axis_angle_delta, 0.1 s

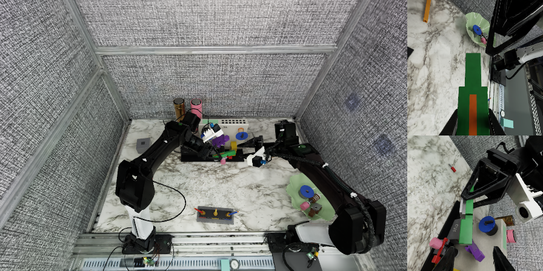R 296 -95 271, 21 91 -37, 56 20 81, 42. L 292 2 239, -22 -83 -50, -77 -16 61, 30. Camera -118 64 887, 63 0 -78, -1 -100 -1

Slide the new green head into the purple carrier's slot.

right position: 0.8 1.6 -1.8; rotation: 0.45 0.83 -0.35 2.5; gripper: 4.3
left position: 0.0 0.0 0.0; gripper: 0.0
